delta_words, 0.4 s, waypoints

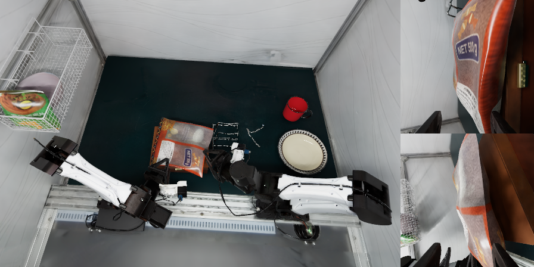R 36 765 302, -68 35 64, 22 94 -27, 54. L -115 777 271, 38 31 87, -1 94 -33, 53. Camera 927, 1 89 46, 100 -1 0

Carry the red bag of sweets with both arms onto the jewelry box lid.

R right 28 down 8 away 10 cw 7 tipright 2 open 1 L left 18 down 12 near 8 tipnear 1 ccw 1 tipleft 8 open 1
